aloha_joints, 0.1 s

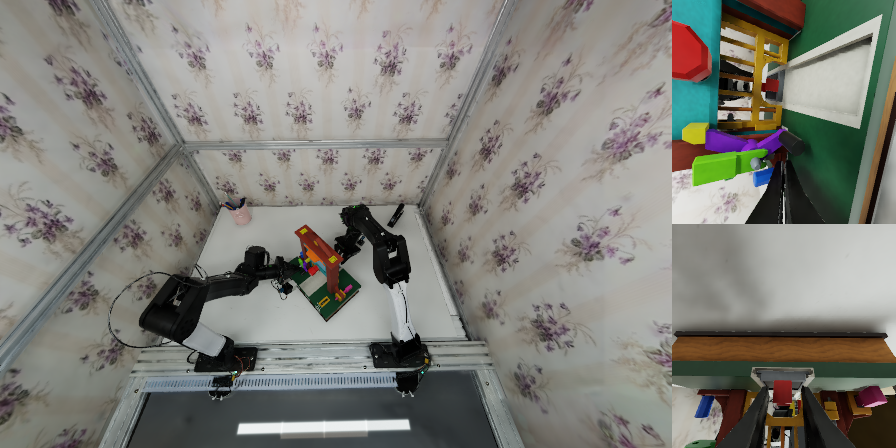R joints 19 131 114 -85 -27 66, 349 -99 85, -31 37 -87, -75 -66 -1, 28. L joints -18 91 33 22 45 102, 306 80 90, 32 -85 -43, -39 29 -88, 0. Camera -128 -71 883, 65 -1 -76, -2 -100 0
[-0.317, 1.596, 0.573, 0.390, 0.783, 1.786, 0.00, 0.336, 2.291, 1.985, -1.480, -0.463, 1.151, 0.33]

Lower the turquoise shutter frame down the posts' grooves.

[-0.317, 1.596, 0.573, 0.390, 0.783, 1.786, 0.00, 0.319, 2.278, 2.029, -1.512, -0.425, 1.129, 0.34]
